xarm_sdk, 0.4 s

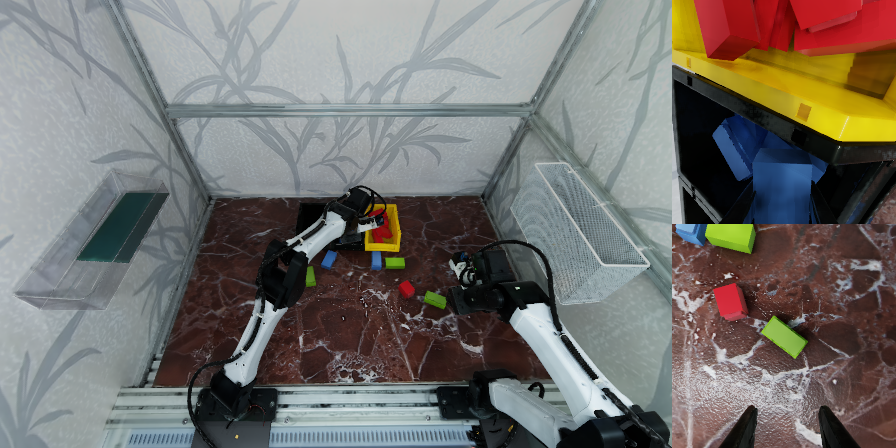R 229 -276 138, 41 9 -91, 21 -98 0, 41. L 516 6 76, 51 -7 -86, -85 -18 -49, 31. Camera -122 55 884, 64 0 -77, -1 -100 0
right.set_servo_cartesian([229.1, -276.5, 137.8, 179.8, -24.9, 12.4])
right.set_gripper_position(384)
left.set_servo_cartesian([515.6, 5.9, 76.0, -150.3, -8.3, -83.1])
left.set_gripper_position(292)

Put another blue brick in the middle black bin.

right.set_servo_cartesian([229.3, -276.5, 137.7, 179.9, -24.9, 12.4])
right.set_gripper_position(375)
left.set_servo_cartesian([522.6, 8.2, 58.7, -150.2, -8.0, -83.0])
left.set_gripper_position(0)
